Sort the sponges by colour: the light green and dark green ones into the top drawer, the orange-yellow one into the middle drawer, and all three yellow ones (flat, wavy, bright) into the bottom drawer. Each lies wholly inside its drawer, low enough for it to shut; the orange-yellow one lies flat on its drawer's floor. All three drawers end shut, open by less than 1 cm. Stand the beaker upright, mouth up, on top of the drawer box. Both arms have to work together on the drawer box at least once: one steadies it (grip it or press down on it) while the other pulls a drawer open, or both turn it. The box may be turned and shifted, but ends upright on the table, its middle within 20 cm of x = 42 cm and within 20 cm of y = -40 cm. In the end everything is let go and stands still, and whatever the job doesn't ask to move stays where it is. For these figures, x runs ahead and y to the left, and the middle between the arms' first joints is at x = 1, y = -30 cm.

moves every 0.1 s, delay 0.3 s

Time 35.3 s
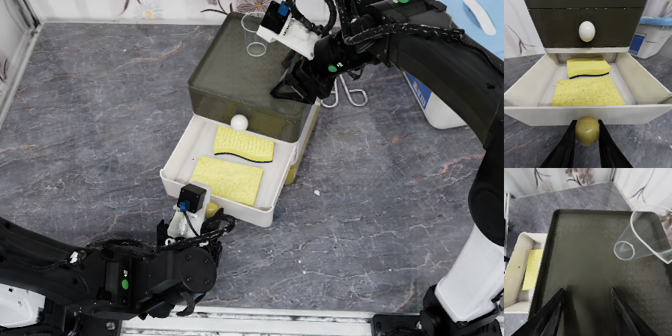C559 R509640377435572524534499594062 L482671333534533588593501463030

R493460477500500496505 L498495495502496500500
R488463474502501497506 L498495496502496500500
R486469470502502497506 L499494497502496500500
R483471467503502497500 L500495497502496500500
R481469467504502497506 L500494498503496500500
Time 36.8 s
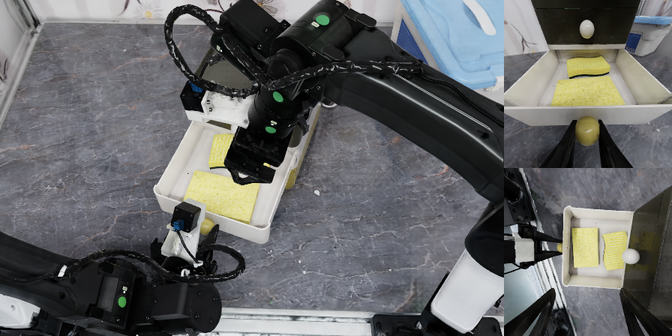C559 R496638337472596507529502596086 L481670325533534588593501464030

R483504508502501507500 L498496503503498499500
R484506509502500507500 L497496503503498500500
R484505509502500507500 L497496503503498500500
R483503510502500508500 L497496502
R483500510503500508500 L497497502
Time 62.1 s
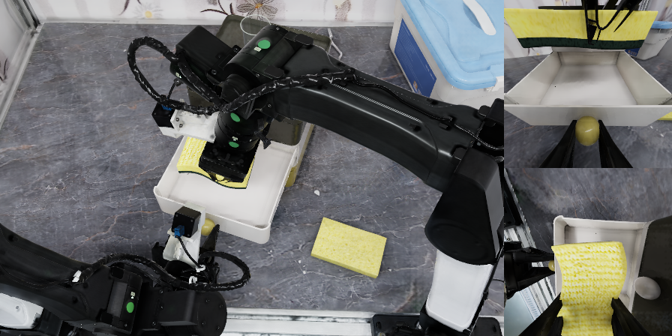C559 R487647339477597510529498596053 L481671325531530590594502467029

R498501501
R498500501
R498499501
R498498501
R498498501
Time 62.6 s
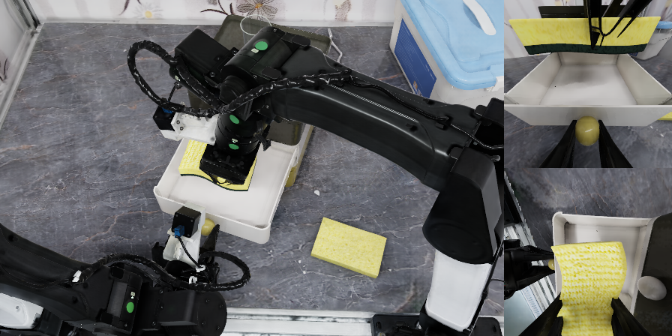C559 R487648339478597509530498595052 L481671325531530590594502467029

R499498501
hold
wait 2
R514500497 L500500500500500500514
R528500493
R539500490 L499499501500500499496
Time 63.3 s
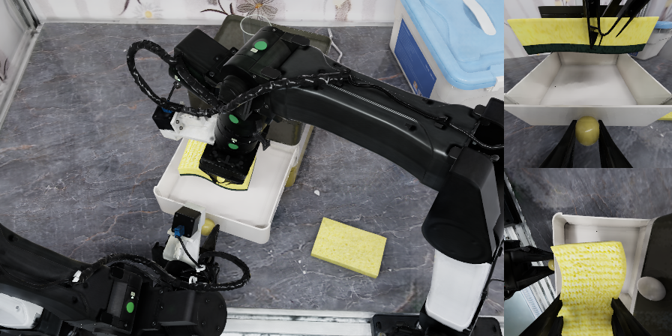C559 R487648339478597509530498595052 L481671325531530590594502467029

R544494489 L493494504504497498505
R544492491503500504500 L488494504505496497510
R544496489502499503500 L486495504505496496509
R531498492 L489492504504496496500
R530499492 L492476500505495494507
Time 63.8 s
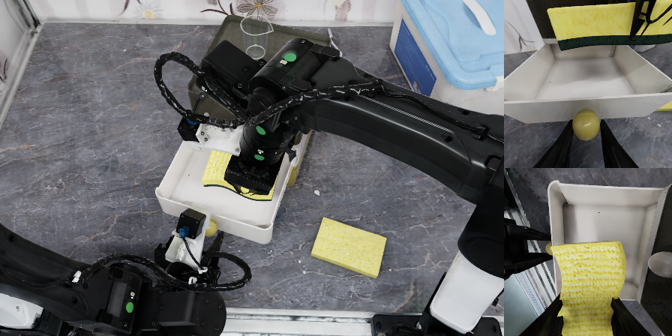C559 R498650335480598508530498595052 L481674324534536587593503463041

R534501490 L494462495506495493507
R544503485 L494451491507495493500
R533500488 L493458496508495495500
R531499487499498502500 L494459504509493497500
R532503485498497501500 L497457509509493499500
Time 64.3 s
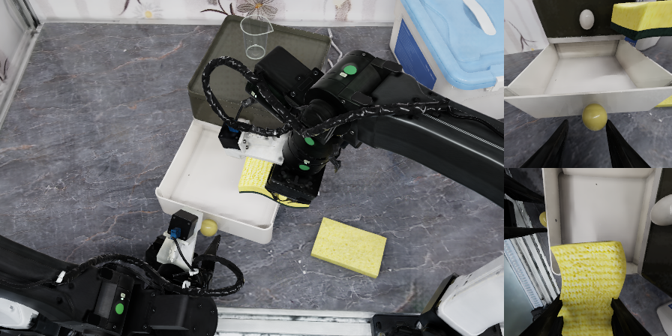C559 R512650332480597510531496595052 L479671322535536586592502462052

R540506483497498500500 L507446509509494497500
R534504483498498501500 L508448508509495495500
R532504485498497501500 L507454519510495496500
R533506486497497501500 L506460530510495498500
R537508486497497500500 L510458537510495497500
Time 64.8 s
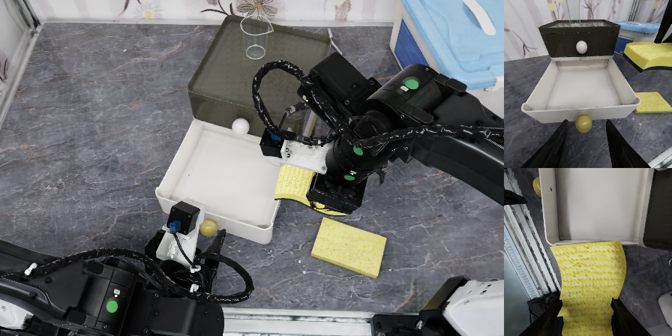C559 R525649328479597512531495595052 L483658319535535587592501462052

R530507486497497500500 L513462528508497495500
R524518488497496501500 L514471528507499495500
R522531492497496501500 L513478531507499494500
R520535494497496501500 L510483532506498493500
R508537499499496502500 L508489529506499494500
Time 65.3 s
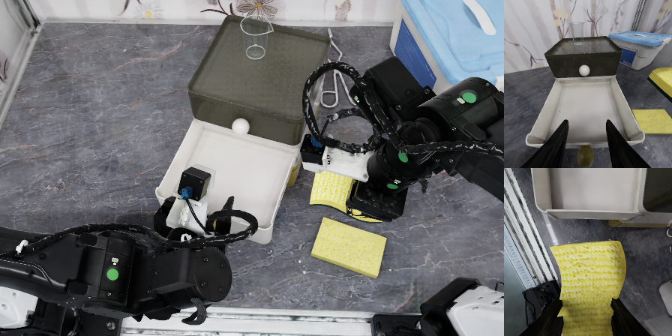C559 R537650326478597513532495595052 L485650329532531590594505465052

R497537503501496504500 L507492526505500494500
R492540505501497504500 L506492525505499494500
R492543505501498504500 L505491524505499494500
R491544505502498504500 L504491521505498494500
R491542504502499504500 L502490519505498494500
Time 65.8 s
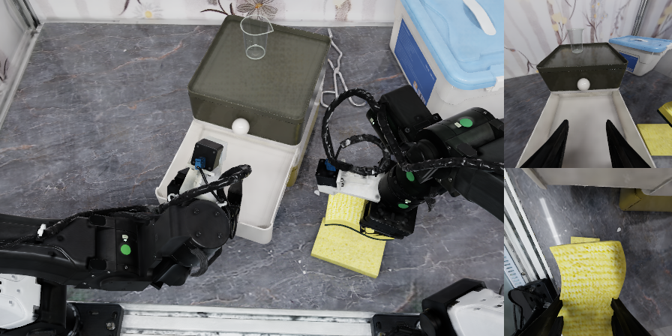C559 R543664324481598508530498595052 L489649340532528590594505465052

R491529504502499504500 L501490514504498494500
R493523501503499505500 L500490512504497494500
R496520497503499505500 L498491510504497494500
R500522491501499504500 L497492510504496495500
R500518491500499503500 L496491509504496495500
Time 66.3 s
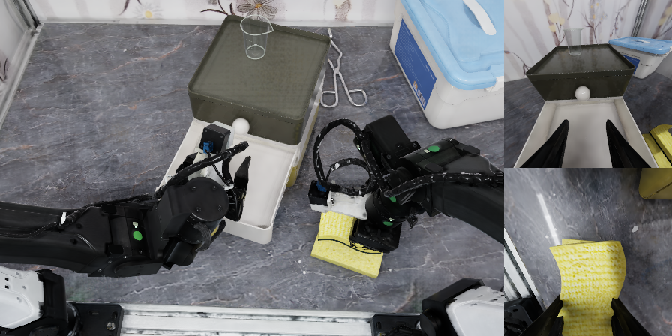C559 R542679326481598508529498596052 L491650347534527590593505463052

R498513493501500504500 L496491508503496495500
R498511494501500504500 L496491508503496495500
R499511492500499503500 L495492508503495495500
R499510492500499503500 L495491507503495495500
R499509492499499503500 L495491507503495495500
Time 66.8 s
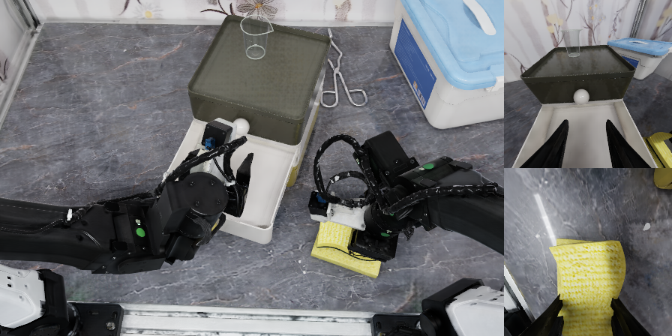C559 R543686324480598509529497596052 L492650348535526590593504462052

R499507493 L495491508503495495500
R498505493 L494492510504495495500
R499504493499500503533 L494492509504495495500
R499504492498500502533 L495491507504495495500
R500504491498500502519 L495490505503496495500
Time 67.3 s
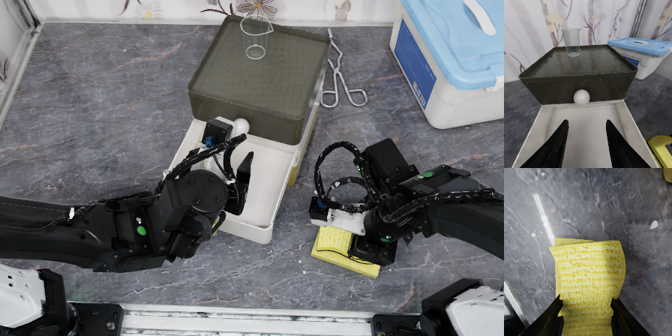C559 R543689324479597511529496596052 L492651349535526590593504462052

R499503491 L495490505503495495500
R499502493 L494491505503495495500
R499501496 L494491505503495495500
R499500498 L494492505503495496500
L494494504502496497500
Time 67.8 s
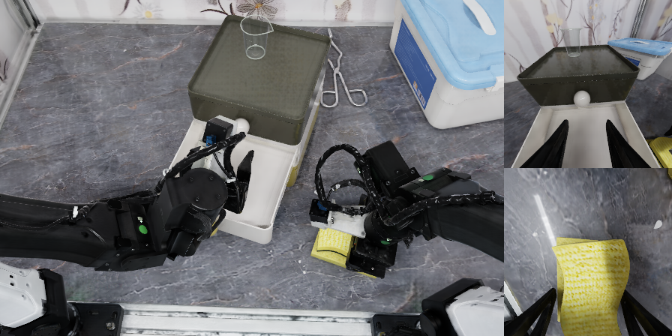C559 R543689323478597510529496596085 L493651350536525590592504462052

L495496502501497498500
L497499501
hold
hold
hold
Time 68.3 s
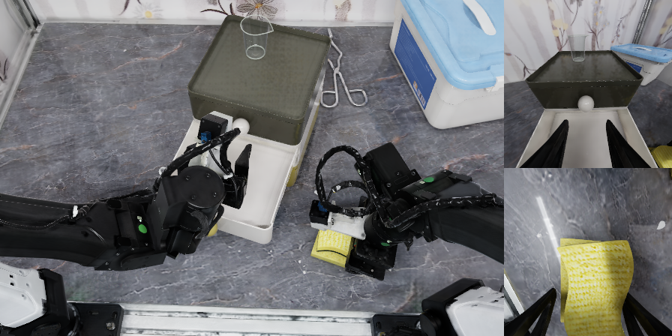C559 R543689322477597510529498596085 L491649351533522592594502465052

hold
L506502513
L512503526500499500500
L514506531
L517503529
L515496518502504497495
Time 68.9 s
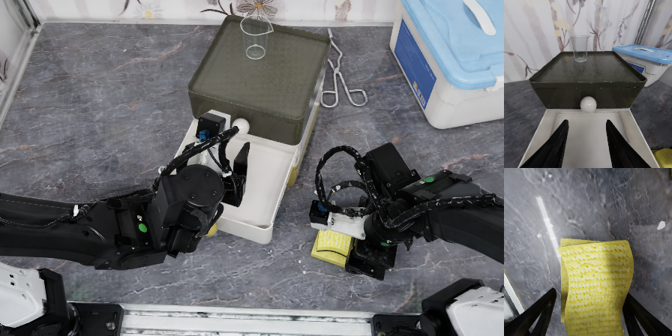C559 R542689322477597510529498596085 L490650353531522592595501468052

L514493510502505497495
R502487494500500502500 L513491504502505498491
R504473489501500503500 L511491504502504498491
R503471488501500504500 L510492503501503499491
R499465495499500504500 L508492504502501499491
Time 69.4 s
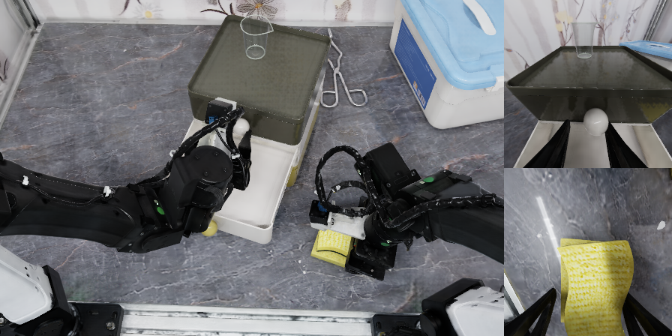C559 R542689322477597510529498596085 L492654361528524593595502470048

R494462502497501504500 L506492504502501499491
R491457508498501505500 L505492504502500499491
R489455509499501506500 L503493503501500499491
R489457506498501506500 L501494503501499499491
R488457504497501505500 L501494502501499499495
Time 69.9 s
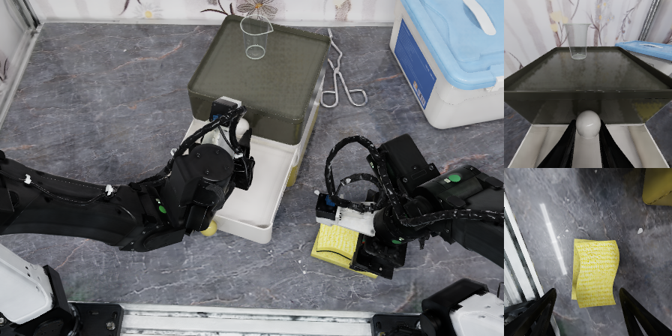C559 R542677321472595513529496596085 L494653361532524592594502467031

R491466503497502504500 L501494502501499499495
R490465503497502505500 L501494501501500499495
R489464502497502505500 L501495501501500499506
R486457503498501506500 L500495501
R488465503499501505500 L500495501
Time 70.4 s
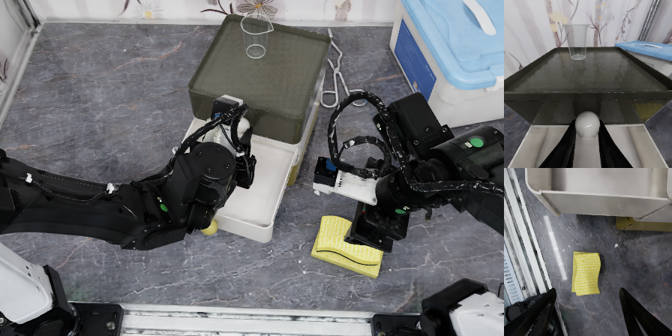C559 R538660325465593515530496595085 L494653362532524592594502467029

R485467504498501506506 L495496491
R482468506498501506506 L489497480
R477462510498501507500 L483498471
R481469509500501506500 L482498473
R476474510499501503500 L482498471
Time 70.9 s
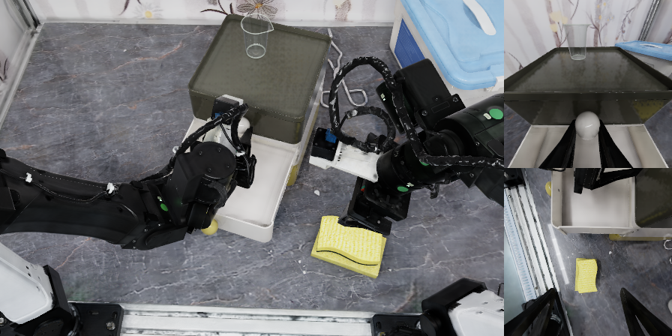C559 R533647327460590515532498595088 L494653362532524592594502467029

R471479511497501500500 L483499470502497499500
R464476516498502498500 L480499465502497499500
R474482517499503498500 L483499472502497499500
R474488516500504497500 L482499473502497499500
R471493515500504495500 L481500472502497499500
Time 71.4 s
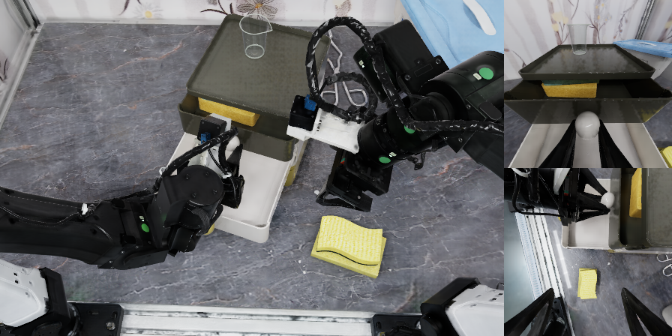C559 R523636330455589513530501595090 L490653352533524591594502465029

R462493517500503494500 L478500467502497499500
R469495517501504495500 L481500474502497499500
R474496517501505496500 L481500474502497499500
R478496514501504496500 L482500473501497499500
R476496514501503496500 L481500472501497499500
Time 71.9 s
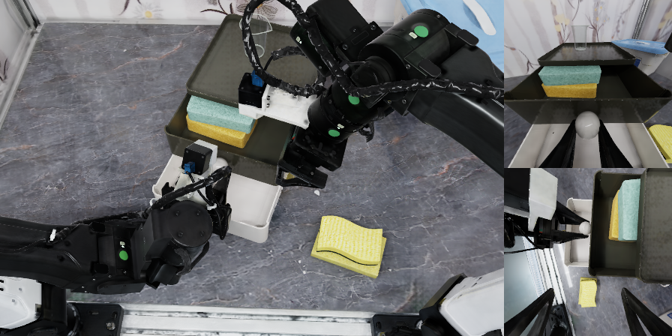C559 R509632335459591510529503596090 L486653341534524591594502465029

R478498513501503497500 L482500476501496499500
R487500510501503497500 L485501485501496499500
R491499509501503498505 L489500488501496499500
R492497509502502498505 L493498489501496499500
R491497509 L494497489502496499500
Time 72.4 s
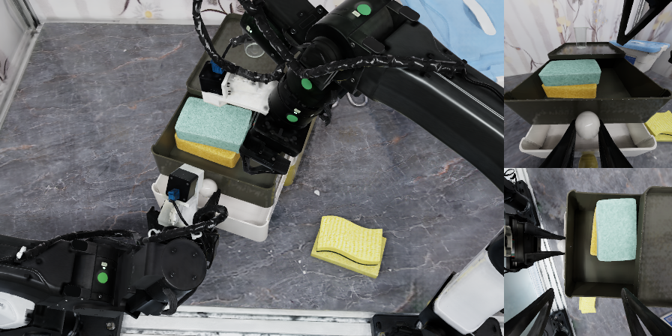C559 R500631338462592510531502595090 L482652332534523591593502465029

R491499509 L495497490502497499500
R491500508 L496497490502497498500
R491499509 L497496490502497498500
R491499509501501498500 L498496490502497498500
R493499509 L497496492502498498500
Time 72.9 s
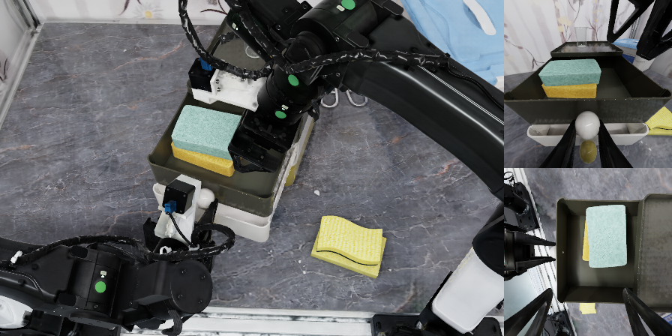C559 R497631339464593510532502595094 L481652327533524591594503465029

R495500508 L496496494502498498500
R498500506 L496497496502498498500
R498500506 L496497497502498498500
R497499506 L496497498503498498500
R497500506 L496498498503498498500
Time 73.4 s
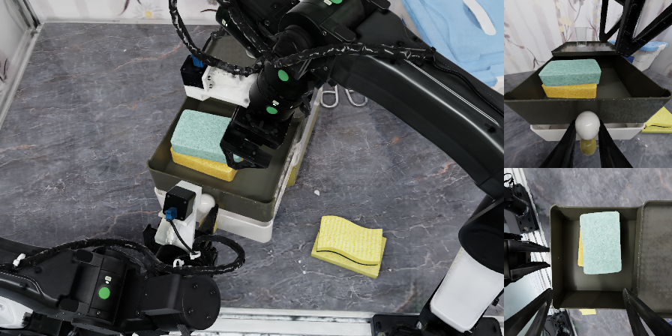C559 R495631340465593509532503595094 L482652325532524592594503466029

R498501504 L496497499503498498500
R499500502 L497497499502498498500
L497497500
L497498501
L498497502
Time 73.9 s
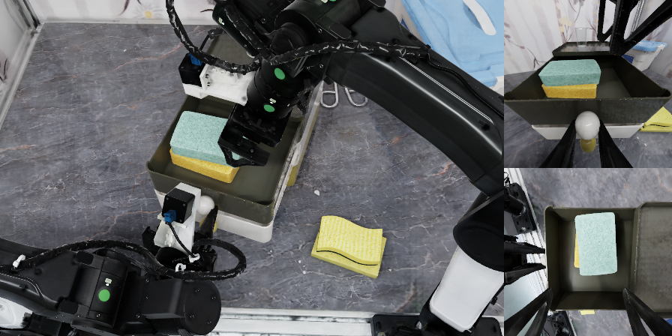C559 R495631342466594510533501594094 L482652324532523592594502466029

L498497502
L498497502
L498497502
L498498502
L498498502
L498498502
L498498501
L499499501
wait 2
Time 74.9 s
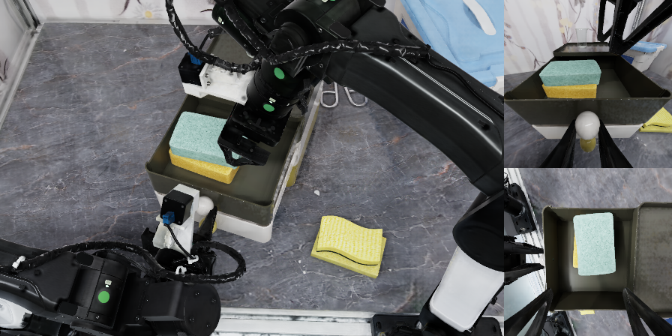C559 R495631342466594511533501594094 L481651324532523592594502467029

hold
hold
hold
hold
hold
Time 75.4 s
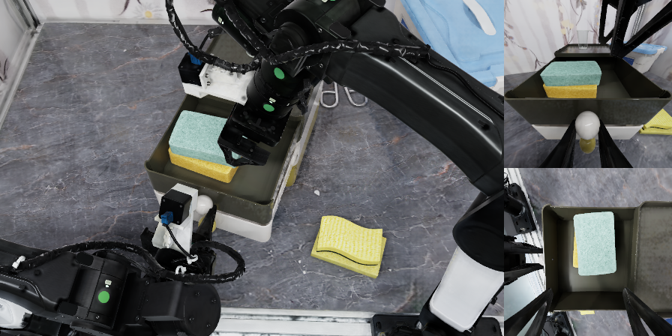C559 R495631342466594511533501594094 L481651324532521592595501467029

R488506506500499499500
R475512512499498497500
R471515515499498496500
R471521515498498494500
R475521514498499494500
R481516511499499495500
R490523507499500496500
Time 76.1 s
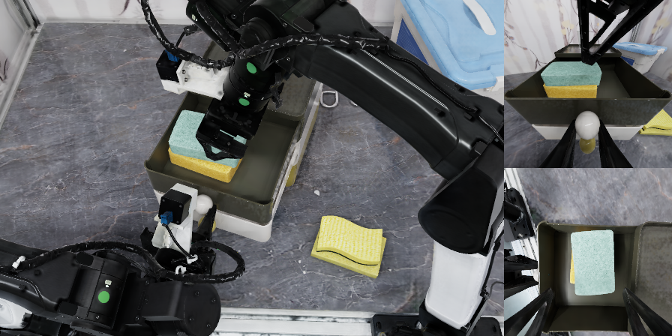C559 R486634346467594510531501595094 L481651324531521593595501468029

R498529502499500496500
R504536500
R506539499
R504523491502501501492
R500502485505502504492
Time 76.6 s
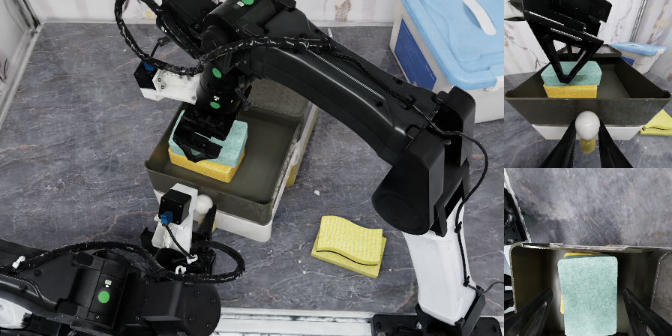C559 R479644350471596507529502596094 L481651324531521593595501468029

R497494479504503504484
R496494473503503502485
R498494481502503501491
R503494492502503501500
R504480497500503501510
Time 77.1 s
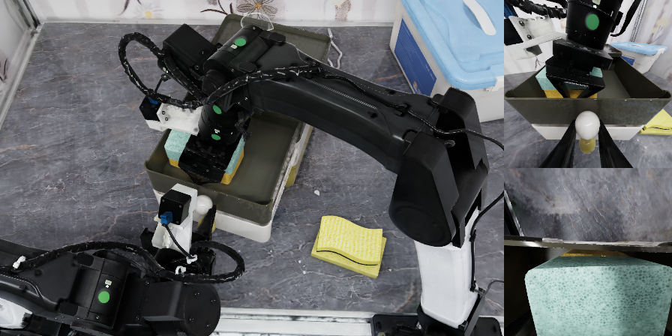C559 R478653344473596507530502595078 L481651324531521592595501468030

R504466498500502501510
R504467496499501501506
R505481494
R513498502503500494500
R516498512511500491500
